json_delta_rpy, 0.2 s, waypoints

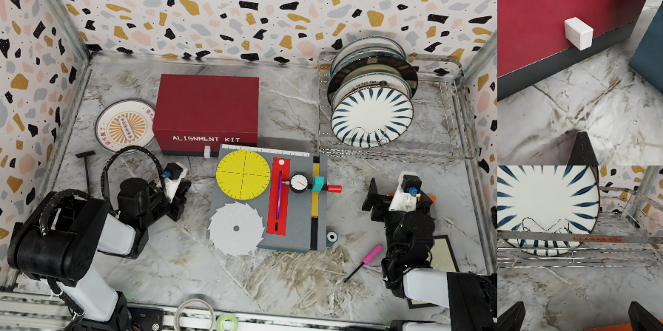R 351 -310 88, 96 -9 -26, -8 -100 5, 93. L 337 202 13, 74 -49 -47, -54 -84 3, 0. Camera -7 22 887, 43 2 -90, 8 -100 1

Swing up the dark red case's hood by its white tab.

{"right": {"position": {"x": 0.1, "y": 0.0, "z": 0.2}}, "left": {"position": {"x": 43.4, "y": -24.9, "z": 12.0}, "rotation": {"roll": -1.7, "pitch": -5.8, "yaw": -4.0}}}
